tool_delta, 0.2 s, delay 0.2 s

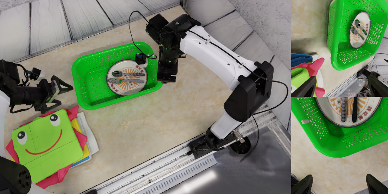R 72 639 371, -6 100 6, 8 -6 99, 87. L -310 641 267, 55 77 31, 67 -63 39, 87. Camera 809, 0 93 38, 100 0 0

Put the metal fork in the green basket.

R500499496500501500501 L500500500500500500501
